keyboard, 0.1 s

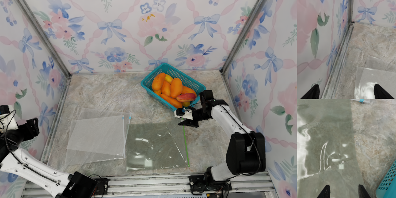R 166 798 383, -69 71 8, 0 -11 99, 36. L -504 599 279, -24 53 81, 96 -1 28, 75. Camera 918, -1 84 55, 100 1 0

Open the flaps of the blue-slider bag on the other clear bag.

R> a14 f1 w2 k1
